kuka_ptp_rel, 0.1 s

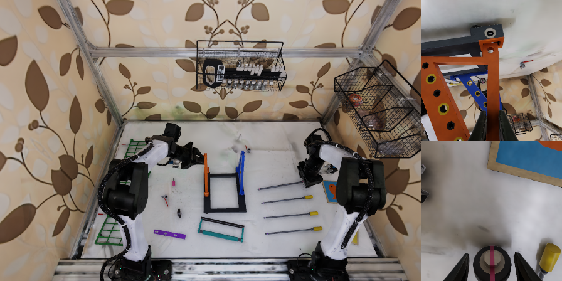R joints -7 112 75 -52 4 75, 349 -355 25, 0 -6 -100, -99 -14 1, 49. L joints -12 111 80 -37 47 -108, 393 99 125, 11 -77 -63, 99 1 15, 13. Camera -130 63 898, 63 0 -77, 0 -100 0

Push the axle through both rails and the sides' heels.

R: GRIP(49.9)
L: PTP_REL {A1 0.05, A2 0.64, A3 0.82, A4 -0.76, A5 0.01, A6 0.06}
L: GRIP(0.0)
